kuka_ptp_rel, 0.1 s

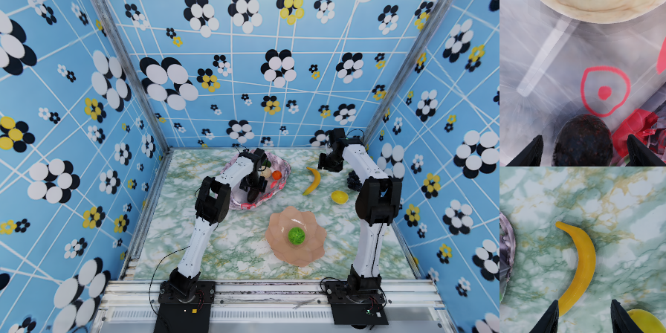R joints 3 123 112 -59 -1 13, 497 -283 123, 32 2 -95, -17 -98 -8, 47. L joints -29 140 123 -67 5 -15, 426 52 36, 3 -11 -99, -25 -96 10, 78. Camera -123 72 888, 64 0 -77, 0 -100 -1

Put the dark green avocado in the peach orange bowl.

R: GRIP(48.0)
L: PTP_REL {A1 0.00, A2 -0.03, A3 -0.15, A4 0.10, A5 0.00, A6 -0.03}
